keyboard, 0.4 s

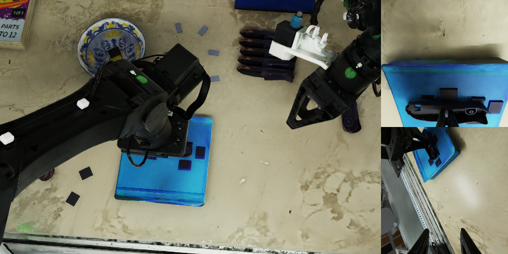R 134 721 250, -56 76 -34, 51 64 58, 39. L -81 819 231, 6 100 -1, 99 -6 -14, 0. Camera 860, -4 95 31, 100 4 0

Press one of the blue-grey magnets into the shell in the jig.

R> x1 L> d3 r29 w6 i2 l2
